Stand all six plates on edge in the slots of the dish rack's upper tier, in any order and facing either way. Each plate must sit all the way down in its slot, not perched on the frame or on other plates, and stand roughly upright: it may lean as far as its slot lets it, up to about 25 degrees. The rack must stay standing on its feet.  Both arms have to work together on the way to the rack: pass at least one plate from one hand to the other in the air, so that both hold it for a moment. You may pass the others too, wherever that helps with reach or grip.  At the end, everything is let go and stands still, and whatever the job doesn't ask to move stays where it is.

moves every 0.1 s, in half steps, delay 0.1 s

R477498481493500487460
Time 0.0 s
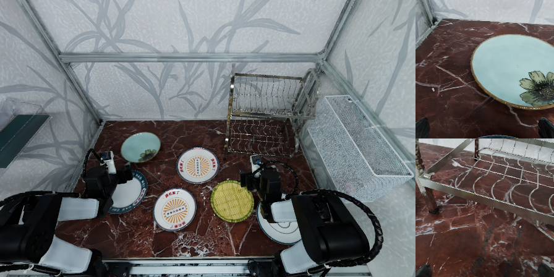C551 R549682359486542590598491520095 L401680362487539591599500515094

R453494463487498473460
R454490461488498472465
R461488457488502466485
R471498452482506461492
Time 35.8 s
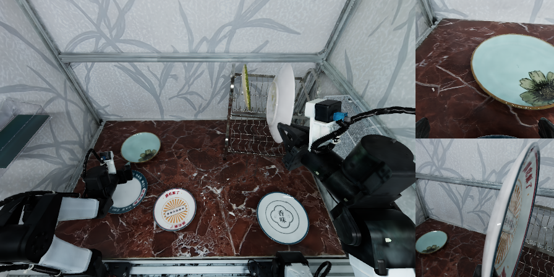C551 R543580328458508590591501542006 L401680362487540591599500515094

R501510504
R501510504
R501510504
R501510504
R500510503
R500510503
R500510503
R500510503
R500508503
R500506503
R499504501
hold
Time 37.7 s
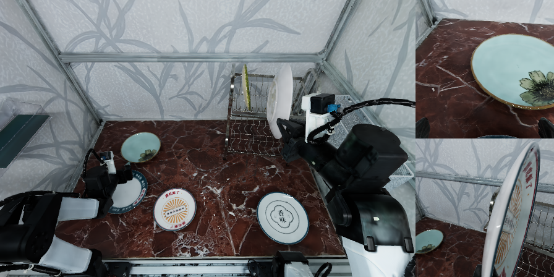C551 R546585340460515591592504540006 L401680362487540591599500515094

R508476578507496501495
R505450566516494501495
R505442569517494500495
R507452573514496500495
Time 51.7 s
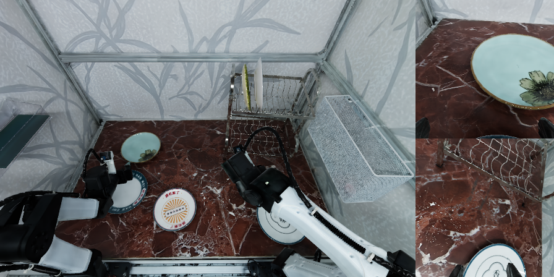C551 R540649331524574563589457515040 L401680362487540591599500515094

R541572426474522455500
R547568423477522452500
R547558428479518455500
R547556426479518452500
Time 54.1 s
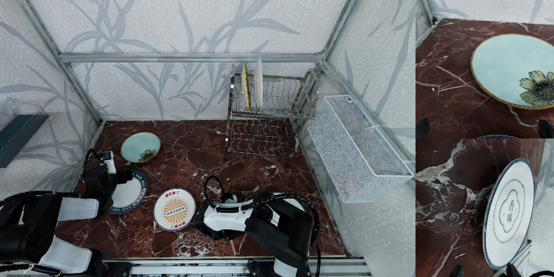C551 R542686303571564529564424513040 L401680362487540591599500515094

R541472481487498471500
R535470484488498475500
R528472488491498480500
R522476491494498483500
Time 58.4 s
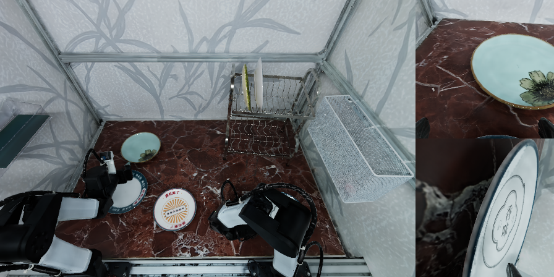C551 R558695305577558527555418518017 L401680362487540591599500515094

R501498499499500499483
R500502497497502500495
R500502497499502501495
R500502497499502501495
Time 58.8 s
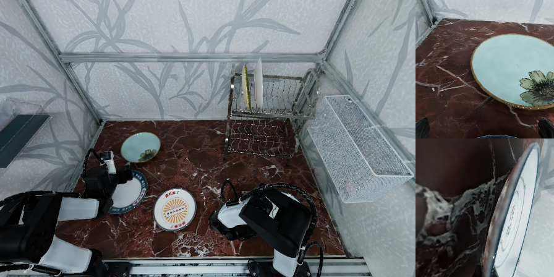C551 R558695305577557528554418518006 L401680362487540591599500515094

R500500497
R500498497
R500494497
R500490497
R499446496
R499404496
R499380501503498508495
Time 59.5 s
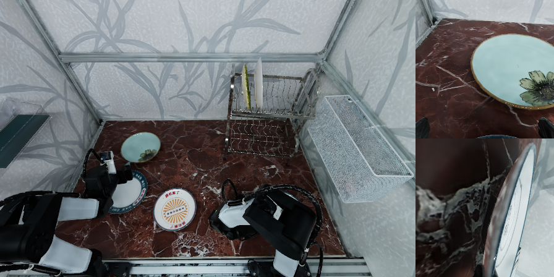C551 R556691305574561528559421516006 L401680362487540591599500515094

R511366505506492506495
R528368508507484501495
R534376514509482503495
R529380525514478505495
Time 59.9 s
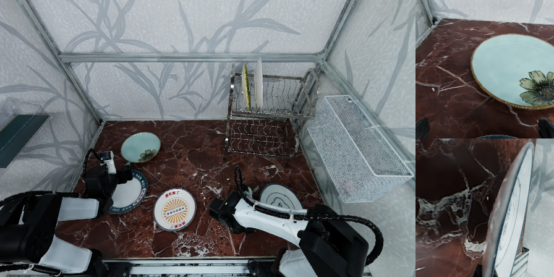C551 R554675307561571534573432510006 L401680362487540591599500515094

R522380535520476508495
R518380539524474509495
R515380545528474511495
R512378545533476512495
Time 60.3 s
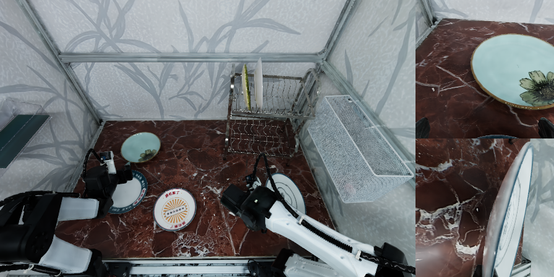C551 R556661310548576544582443509006 L401680362487540591599500515094

R506378545536476515495
R501378545539476521495
R495378548541478526495
R487372551544478529495
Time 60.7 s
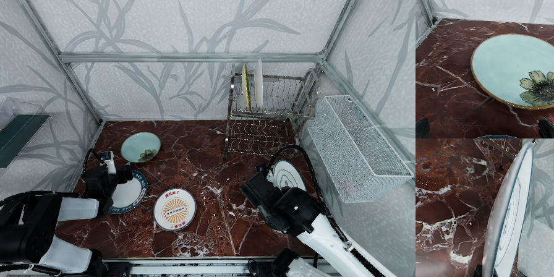C551 R559645313532575558588454511006 L401680362487540591599500515094

R481366554549478530495
R476360557554476533495
R476354557557478536495
R473344557561478537495
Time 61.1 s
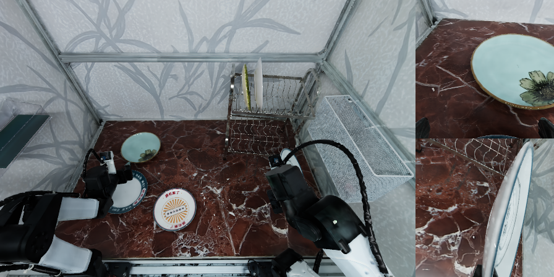C551 R560634316517572568593466512006 L401680362487540591599500515094

R471366553556480529495
R468356553560480530496
R470344551566478533495
R474352550563484527496
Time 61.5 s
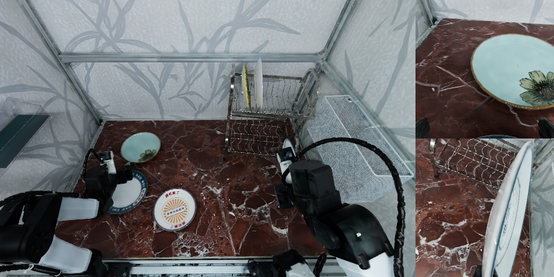C551 R559626317504567574596477515006 L401680362487540591599500515094

R477364547560486519496
R473350546564482520495
R477360544560486519496
R482362544558490515496
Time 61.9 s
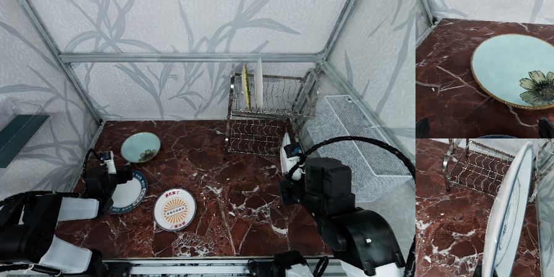C551 R558621319497562578598485516006 L401680362487540591599500515094

R480340544567486517496
R482348541564488517496
R487354540562492513496
R482334541568486516496
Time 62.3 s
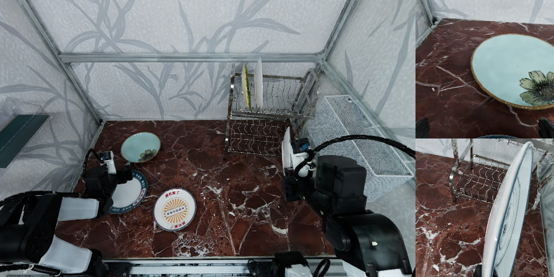C551 R558617320493557582598490516006 L401680362487540591599500515094

R484344537565488513495
R485348536564488512496
R484326537571486513496
R484338534567486512495
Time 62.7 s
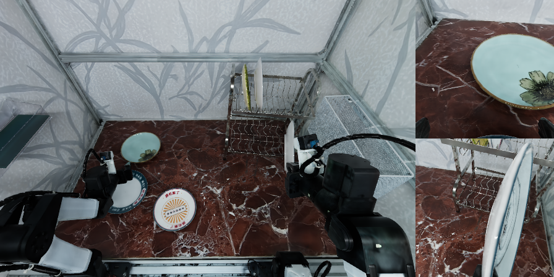C551 R557613321487552584598496518006 L401680362487540591599500515094

R486342531565488507495
R484358529562488502496
R484336529567486509496
R488340527565488507496
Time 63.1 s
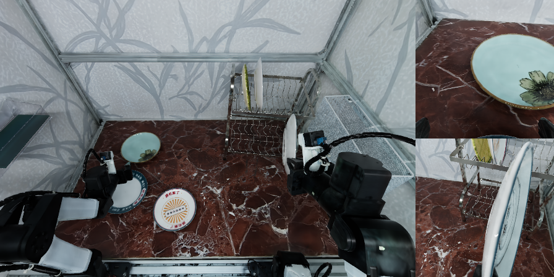C551 R556608322482546587598500520006 L401680362487540591599500515094

R491344527565490505496
R486356523562490499496
R485334524569484506496
R489338523565486505495
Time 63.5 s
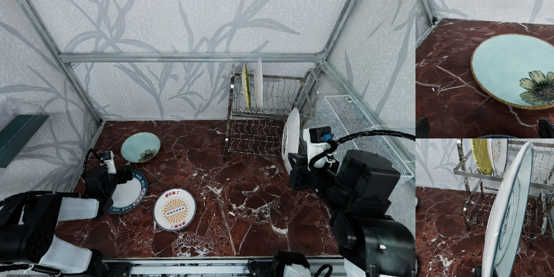C551 R556604324480540589598504520006 L401680362487540591599500515094

R489346520564488500496
R483324520571482504496
R482334516568482502496
R483340512565484499495
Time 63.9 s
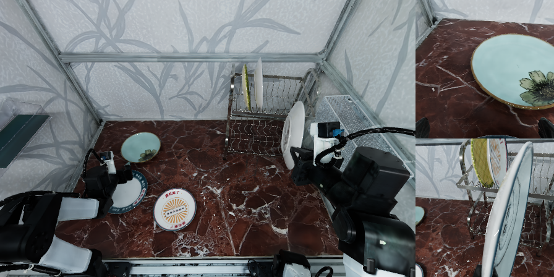C551 R557599326477533591597510521006 L401680362487540591599500515094

R482356507561488492495
R482366502555488489496
R484372502554490488496
R487374502554492488496
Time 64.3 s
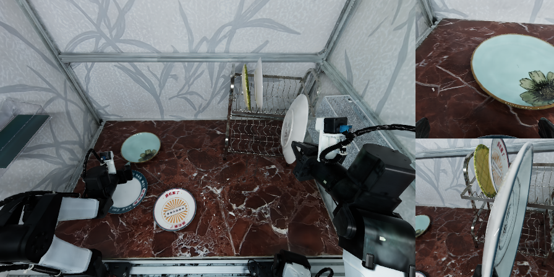C551 R557595327474528592596512523006 L401680362487540591599500515094

R489382503551492488496
R494402506544496489496
R497422509537498491496
R500438508531500491496
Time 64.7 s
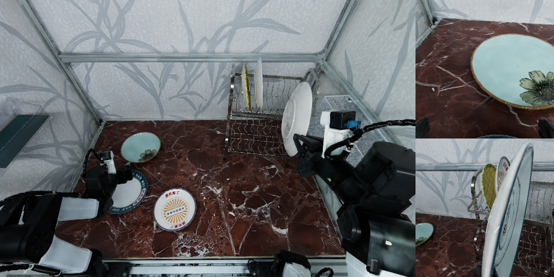C551 R555587327472518594596508527006 L401680362487540591599500515094

R503452508524500493496
R504460507520502494496
R504468504515502495496
R504476504513502496496
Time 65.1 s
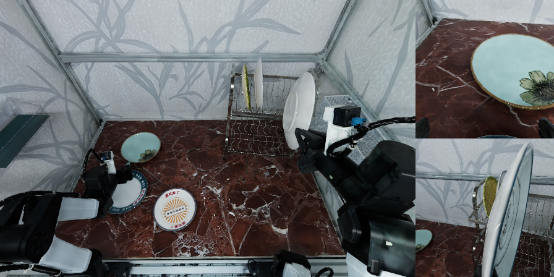C551 R555583328471512595596504529006 L401680362487540591599500515094

R504484504508502497496
R504492501
hold
R504504501
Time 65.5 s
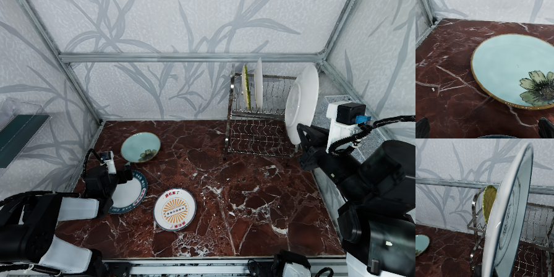C551 R555580328471508595596502529006 L401680362487540591599500515094

R501506501
R501506501
R501506501
R501506501
R500506500
R500506500
R501506501
R505506530497498500496
R510508559496494501496
R511504580497492500496
R513502596497492500496
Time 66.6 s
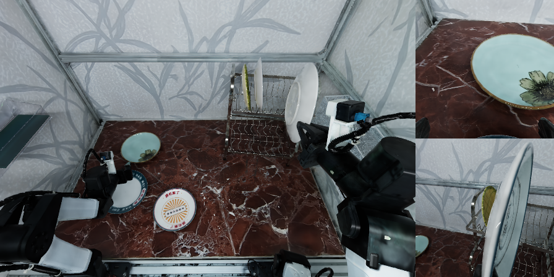C551 R556582334470510595595503530006 L401680362487540591599500515094

R511494592500490497496
R508478580506490497496
R501458568514490494496
R498448568517488494496
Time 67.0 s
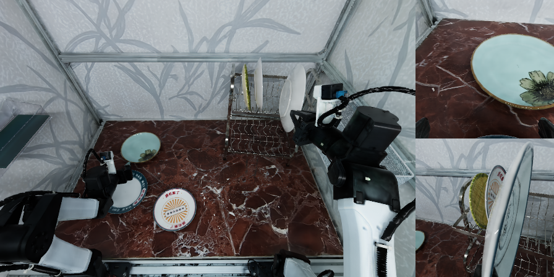C551 R560588350468518593595508531006 L401680362487540591599500515094

R498454571515488495495
R496466576510490496496
R491474578506492497496
R489476578504494499496
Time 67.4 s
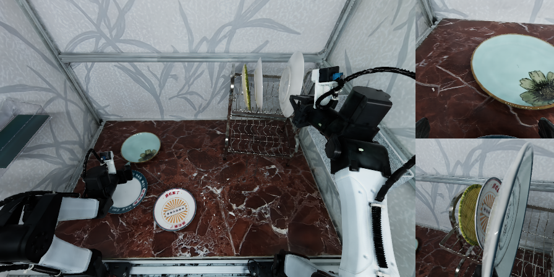C551 R562586365466518592594506534006 L401680362487540591599500515094

R491482578503496497496
R498486576501498499496
R500490572501500499496
R498488548
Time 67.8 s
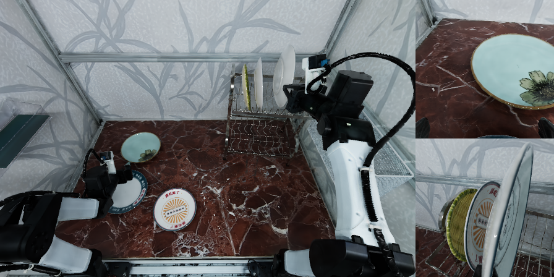C551 R562588379464520591593507535006 L401680362487540591599500515094

R495494534501500499495
R495492526501498499496
R493490524
R495494523501498499495
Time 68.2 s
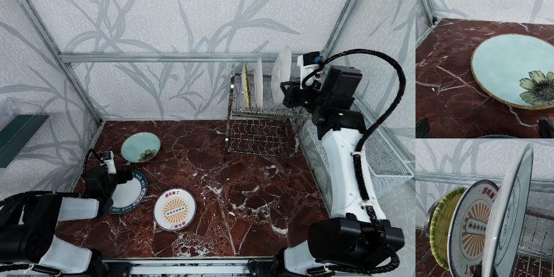C551 R562591385465522591594508534006 L401680362487540591599500515094

R493498519
R492492517
R492488511504498499496
R492484511
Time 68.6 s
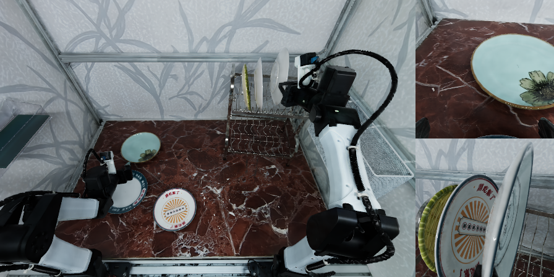C551 R563594388465525590594509534006 L401680362487540591599500515094

R493482513504498499496
R493482513
R492480509504498499496
R490482502
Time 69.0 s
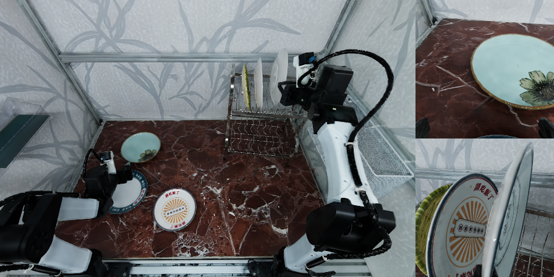C551 R563595391465526590594510533006 L401680362487540591599500515094

R490478499506496500496
R490478496506496500496
R490478496506496500496
R490478496506496500496
R490480496506496500496
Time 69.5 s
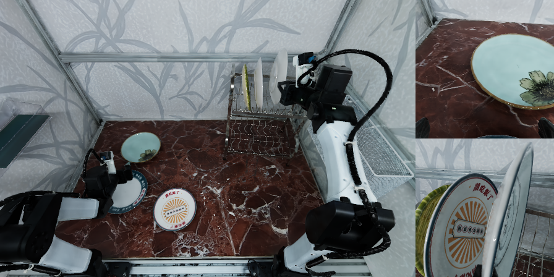C551 R563595391465525590594509533006 L401680362487540591599500515094

R491484497
R494492497
R496494499
R499496499
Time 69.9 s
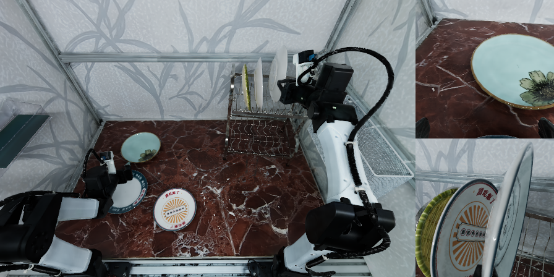C551 R562593391464524590593509535006 L401680362487540591599500515094

R499496499
hold
hold
hold
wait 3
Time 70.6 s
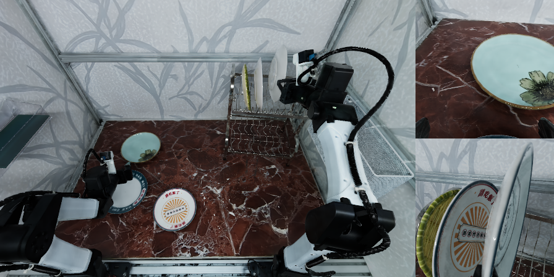C551 R562593391464523590593509535006 L401680362487540591599500515094

R501504496
R498510493501502499496
R498516490
R498520487
R501518484
R503510486
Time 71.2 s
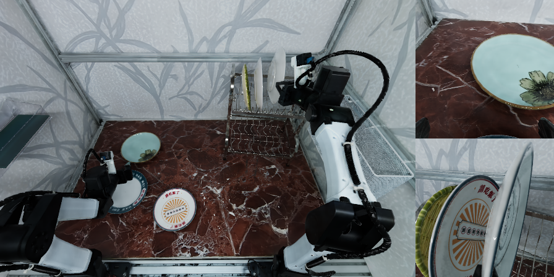C551 R561597391463524590593509535006 L401680362487540591599500515094

R503508486
R503508486
R503510486
R504512487
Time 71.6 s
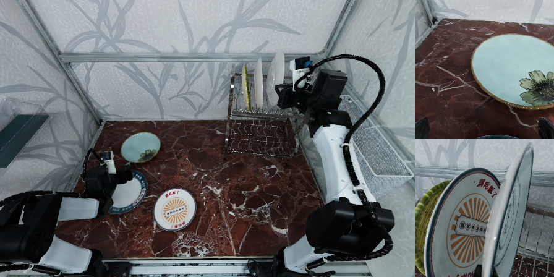C551 R561599391463524590593509536006 L401680362487540591599500515094

R504514487
R504514487
R504516487
R504520487
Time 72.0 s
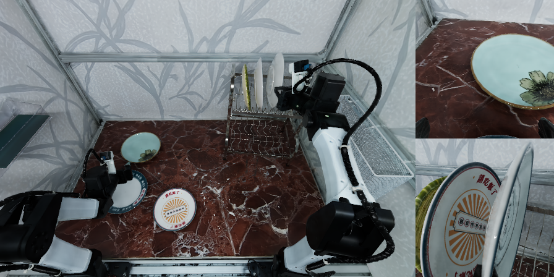C551 R561600391464523590593508536006 L401680362487540591599500515094

R504520487
R505524489
R504524487
R504528487
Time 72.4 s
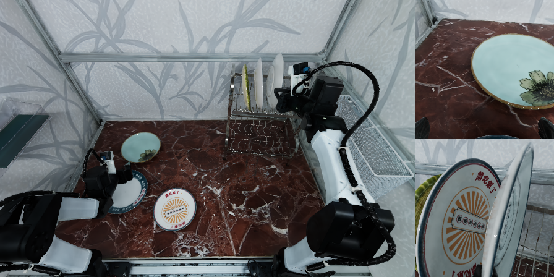C551 R562602391464521591593507535006 L401680362487540591599500515094

R504530487
R503532489
R501528487
R501528487
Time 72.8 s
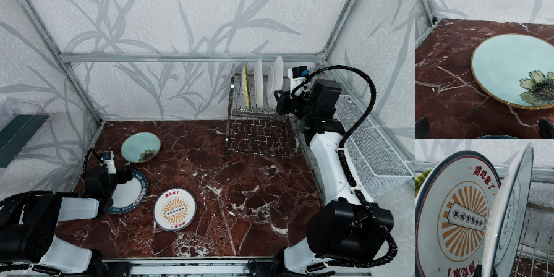C551 R562604391465521591594506535006 L401680362487540591599500515094

R501534487493500502496
R501538487493500502496
R501544487492500503496
R501546490490500502496
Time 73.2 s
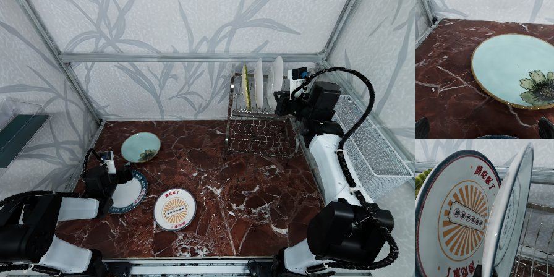C551 R562605391465519592594505535006 L401680362487540591599500515094

R501544490489500503496
R503542491487500504496
R501542490486500503496
R501542490486500503496
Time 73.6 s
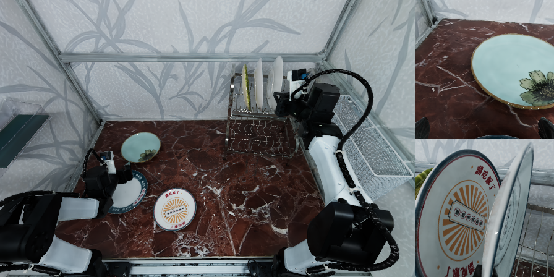C551 R562605391465518592594504535006 L401680362487540591599500515094

R501542490486500503496
R501542490486500503496
R501540490485500505496
R501538493485500505496
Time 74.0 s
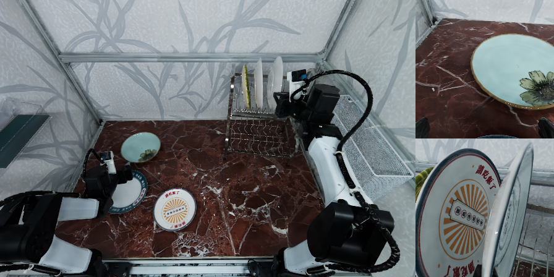C551 R562605390465518592593503535006 L401680362487540591599500515094

R501538496485500505496
R500536497485500505496
R500536497485500505496
R500534497486500506496
R499534499486500506496
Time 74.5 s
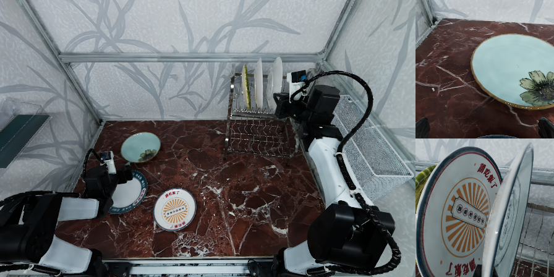C551 R562606389464518592593503536006 L401680362487540591599500515094

R500532500487502504496
R500500500500500500496
R500500500
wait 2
R501500501500500500536
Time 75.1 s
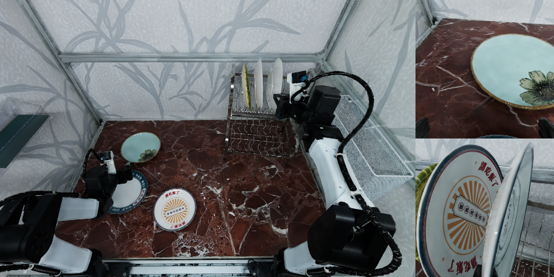C551 R562606389464518591593504536006 L401680362487540591599500515094

R500500500500500500536
R501496501501500499524
R503486503506502497500
R504484504507502498500
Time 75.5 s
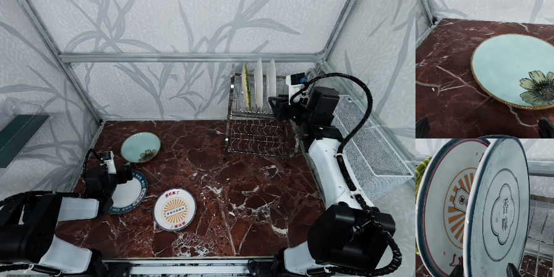C551 R561608388463521590593506537040 L401680362487540591599500515094

R504484504507502498500
R501484504507502498500
R499484504507502498500
R502480474506502497500
R503476445506502497500
R504472418
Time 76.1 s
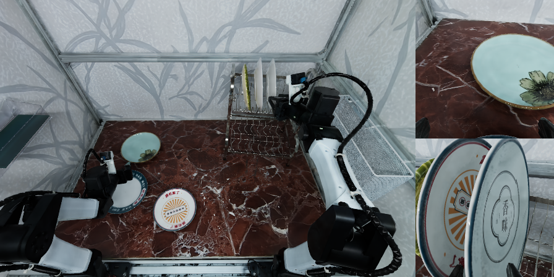C551 R561607387463520591593506537040 L401680362487540591599500515094

R500472431
R491488444510490487500
R479518455512478479500
R464544454514472469500
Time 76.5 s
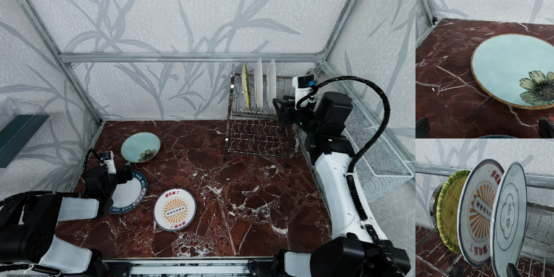C551 R560603376461516591592500539040 L401680362487540591599500515094

R454538450521468464500
R440524444529464461500
R433520443535464461500
R446512459529472470500
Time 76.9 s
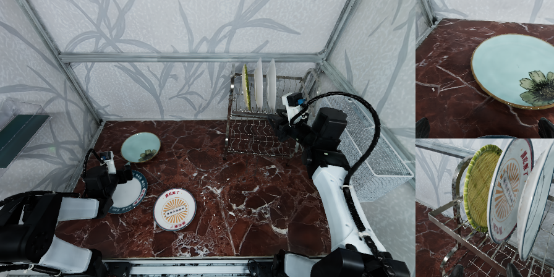C551 R554611368452517586584483551040 L401680362487540591599500515094

R441520463526472470500
R441526463526472470500
R449528467522474474500
R446532464524474473500
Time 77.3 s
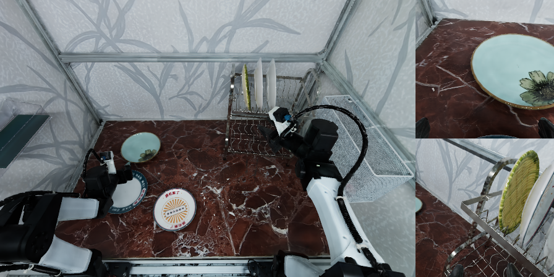C551 R545616362442515580574468559040 L401680362487540591599500515094

R444534463526472473500
R448534464522474474500
R446538461524474476500
R443540461525474474500
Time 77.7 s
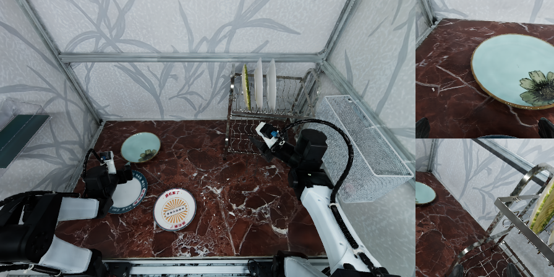C551 R538622357435515575562454563040 L401680362487540591599500515094

R447540463522474477500
R447540463524474476500
R447544463525474474500
R450542463522476477500
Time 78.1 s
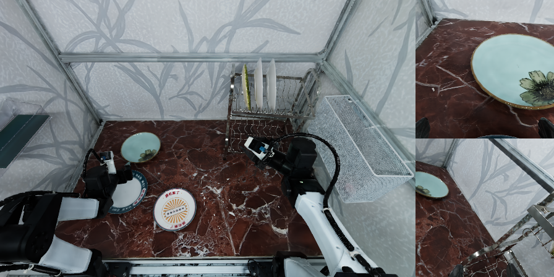C551 R530630352428517567548442566040 L401680362487540591599500515094

R450546460524474476500
R448548458526474475500
R451546461524474478500
R450550457524474478500
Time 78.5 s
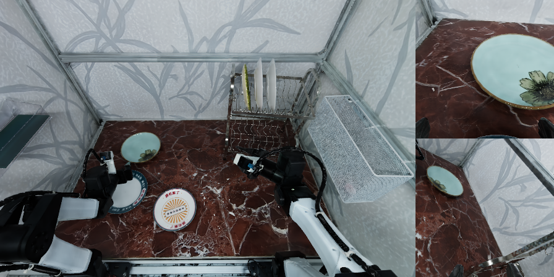C551 R523637346423519561535432565040 L401680362487540591599500515094

R451550458525472477500
R454550461522474480500
R454552458524474478500
R453560457522474477500
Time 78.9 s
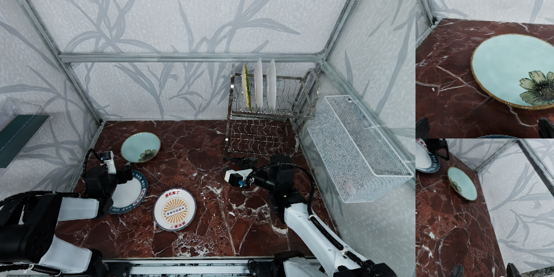C551 R515644339417521552517422560040 L401680362487540591599500515094

R457560461519476477500
R458566463519476477500
R460568461521476476500
R463566464518480478500
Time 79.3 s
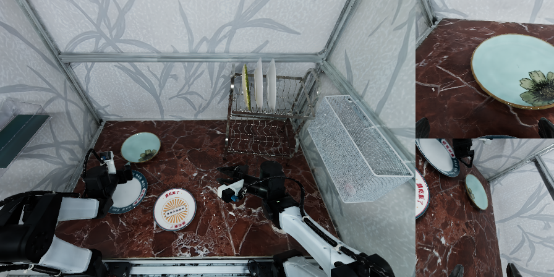C551 R508651333413524543503416554040 L401680362487540591599500515094

R463568461519478477500
R463568461524478476500
R467562465521480478500
R468568464522478477500
